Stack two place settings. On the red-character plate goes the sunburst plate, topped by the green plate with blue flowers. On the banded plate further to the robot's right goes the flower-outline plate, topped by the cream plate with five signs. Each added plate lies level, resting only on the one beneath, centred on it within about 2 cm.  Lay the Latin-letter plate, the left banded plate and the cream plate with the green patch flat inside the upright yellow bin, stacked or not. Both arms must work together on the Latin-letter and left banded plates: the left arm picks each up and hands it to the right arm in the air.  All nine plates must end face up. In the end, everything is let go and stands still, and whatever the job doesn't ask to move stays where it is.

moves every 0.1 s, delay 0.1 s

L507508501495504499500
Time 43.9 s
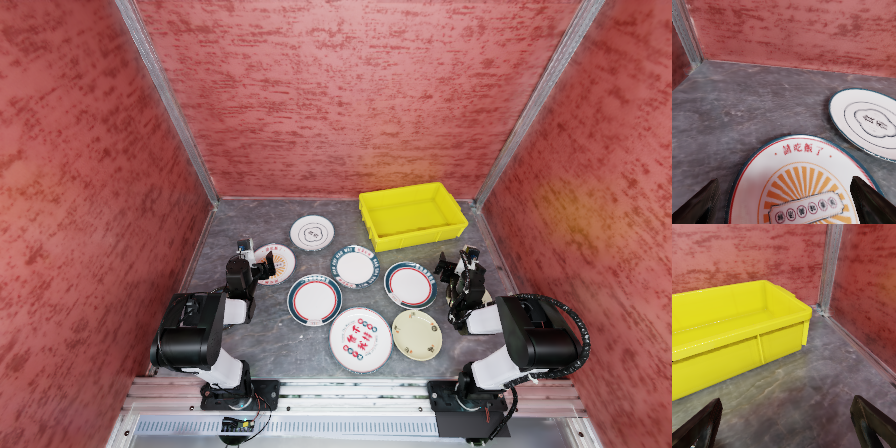C551 R603692377525521594596504473091 L435696382496529596599491506091

L514516503490507497500
L523521509486512495491
L530520516483515493491
L536518519482517492488
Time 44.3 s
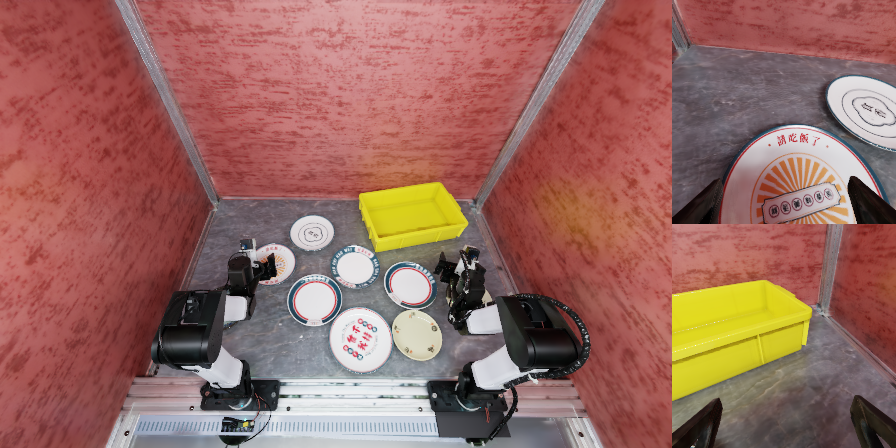C551 R603692377525521594596504473091 L438701384502537593599490502085

L538517517481518491493
L539517512480518490490
L539517508479518490493
L540514504478518489489
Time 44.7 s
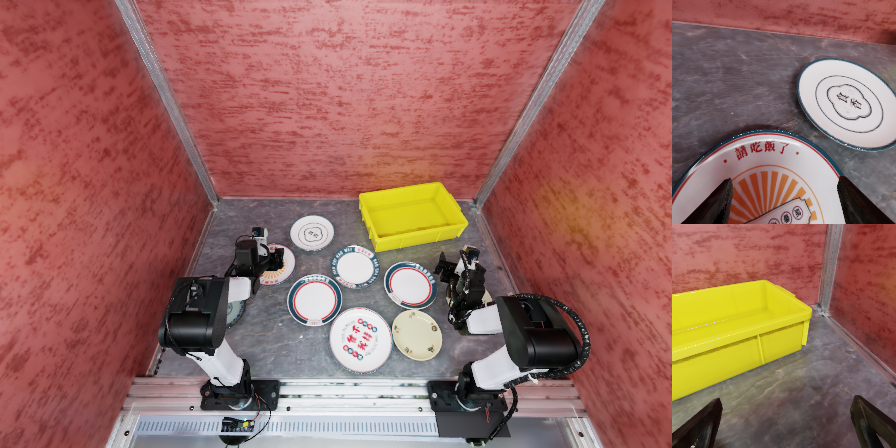C551 R603692377525521594596504473091 L448704392518550585598482490072

L540512501478518489493
L540509496477517488490
L539508493477517487493
L539505489476516487489
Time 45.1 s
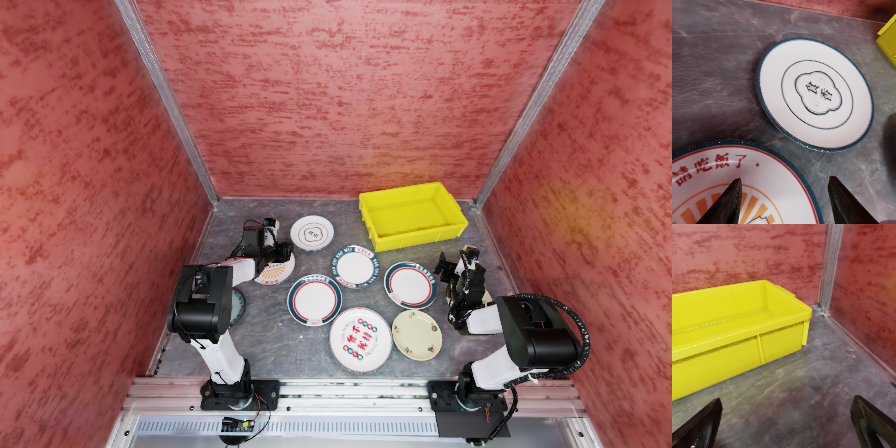C551 R603692377525521594596504473091 L458706396535561571593471480059

L539503486475516486492
L539499482475515486489
L539496480475515485493
L537495477474514484489
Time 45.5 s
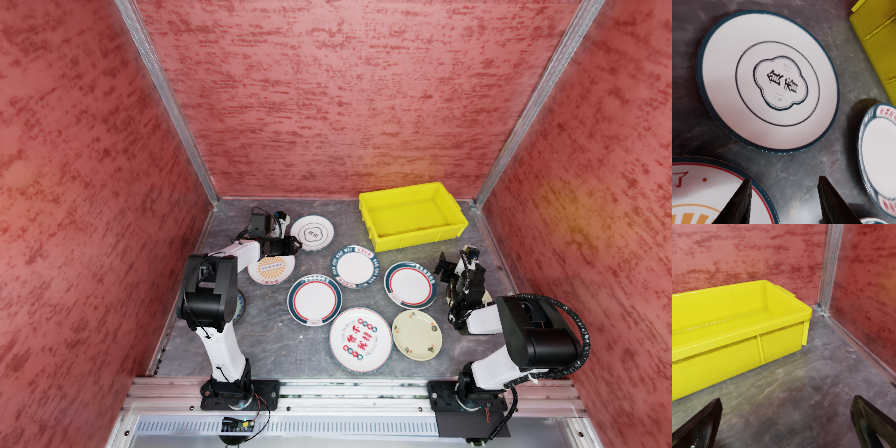C551 R603692377525521594596504473091 L469706396550568553587457475045

L536495477474513484492
L536497475474512483491
L536498474474512483495
L535501473473511483500
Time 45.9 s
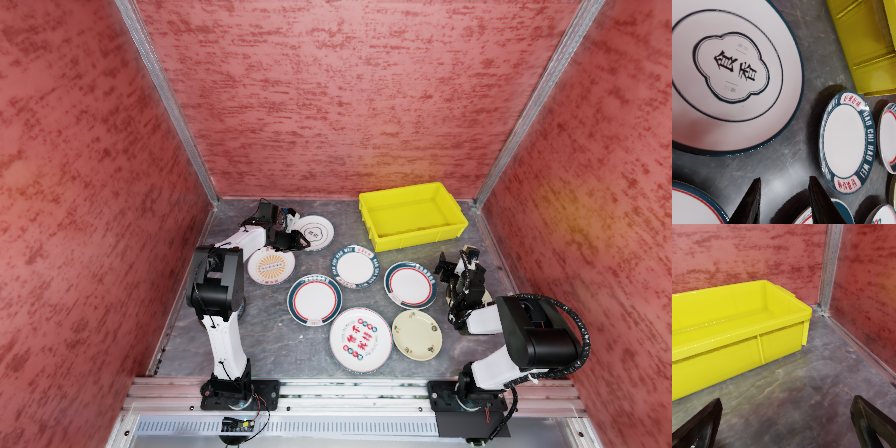C551 R603692377525521594596504473091 L478704394563570534578442475033

L532502475474510483500
L525501477479508486500
L521502479482506487500
L518501482484505489500
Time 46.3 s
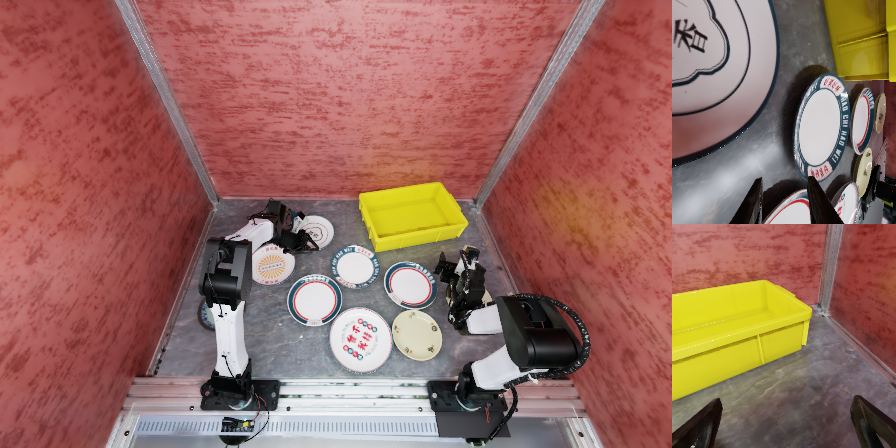C551 R603692377525521594596504473091 L486707390572567516569430482032

L517501486486504489500
L516502488487504490500
L513500488488504491500
L512499487488503492500
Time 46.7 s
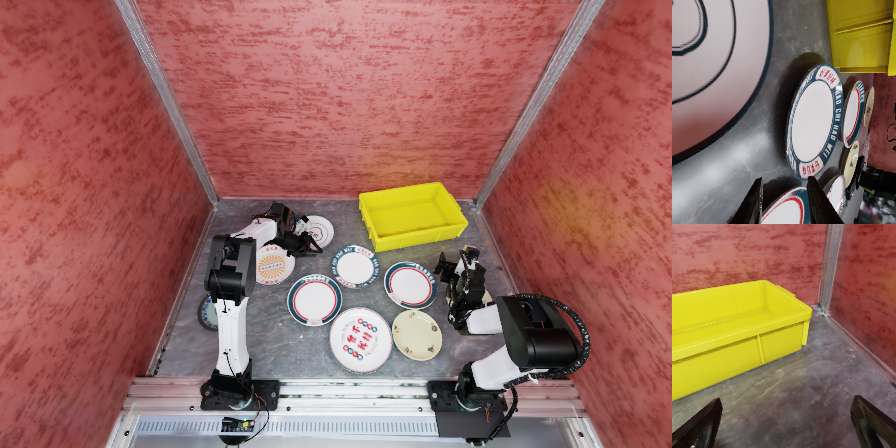C551 R603692377525521594596504473091 L489709389576564509565425486032

L512497485488503492500
L512498483487503492500
L511497485488503493500
L509497488490502493500
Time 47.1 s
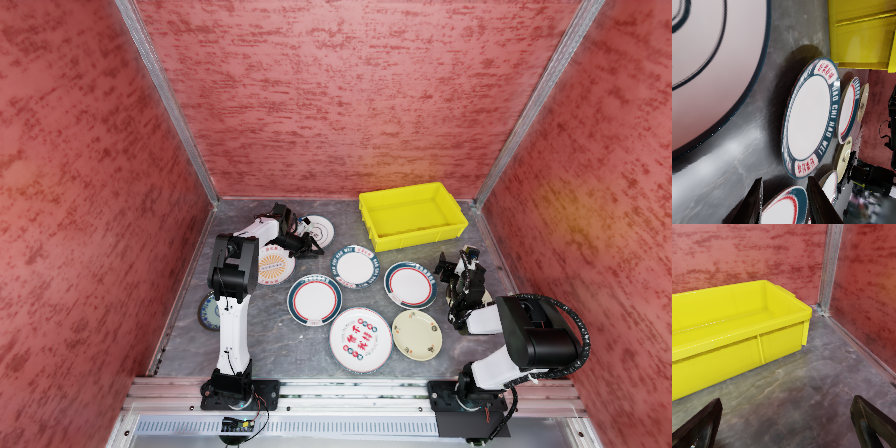C551 R603692377525521594596504473091 L491710387578562504562422490032

L507495489492502494500
L506495490493502494500
L506495491494501495500
L506495491494501495500
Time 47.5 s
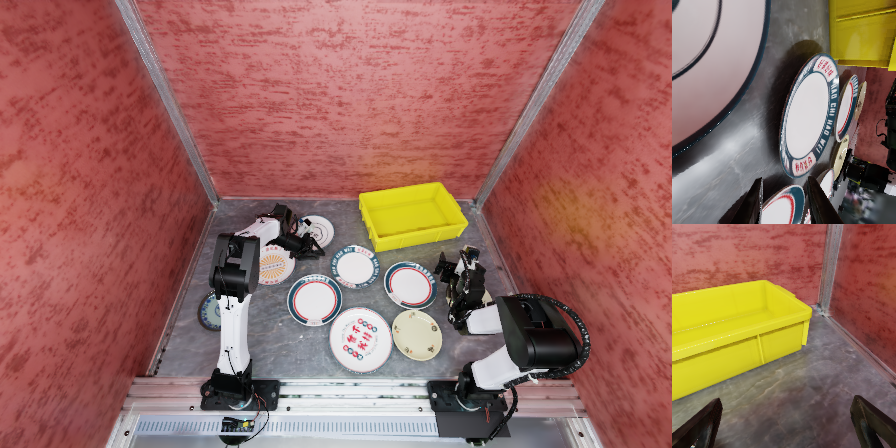C551 R603692377525521594596504473091 L492710386579561502561421492032

L505496492495501496500
L504498494496501497500
L502499497497501498500
hold
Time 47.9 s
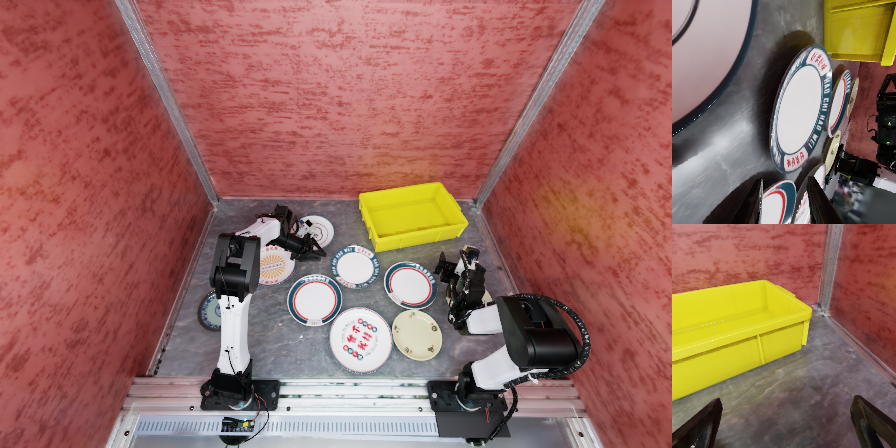C551 R603692377525521594596504473091 L493709384581558499558419495032

hold
hold
hold
hold
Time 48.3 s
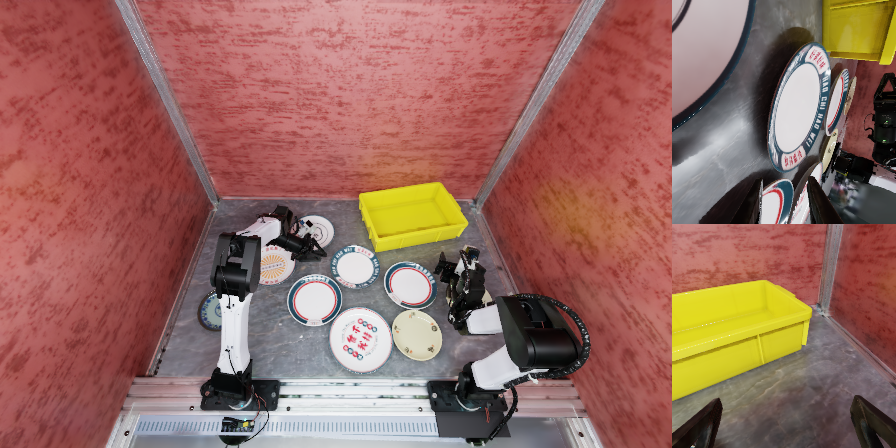C551 R603692377525521594596504473091 L493709384582558498557418496032

R496502501497498497500 L506510503502499500500
R491504502495496493500 L512520506503499499500
R481504504493492488500 L515527503501499499500
R472500507492489484500 L514531500
